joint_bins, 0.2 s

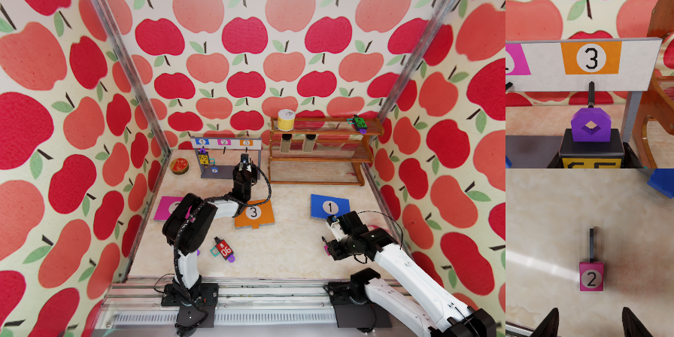R joints 20 47 30 -59 0 1, 144 -250 68, 24 9 -97, 32 -95 0, 56. L joints -32 108 55 46 -29 -3, 481 102 191, 99 -4 -11, -4 -100 0, 44. Camera -131 77 889, 64 0 -77, -1 -100 0

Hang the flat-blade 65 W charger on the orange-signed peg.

128 128 128 128 128 128 150 129 129 128 130 130 129 0
